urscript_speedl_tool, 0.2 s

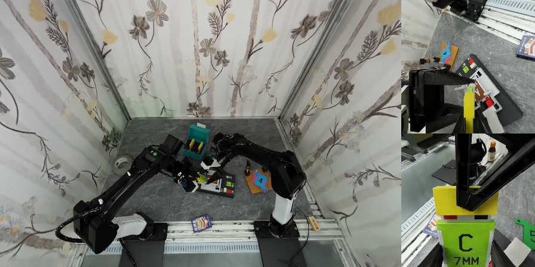R 23 723 322, -69 47 -55, -58 9 81, 54. L -19 671 304, 71 70 -6, -63 59 -51, 10. Camera 908, 0 78 63, 100 0 0

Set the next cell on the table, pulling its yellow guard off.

speedl(in_tool([0.020, -0.001, -0.003, 0.01, 0.15, -0.07]), a=5) # right
rq_move(220) # right
speedl(in_tool([-0.007, 0.006, -0.011, -0.04, -0.03, -0.02]), a=5) # left
rq_move(248) # left
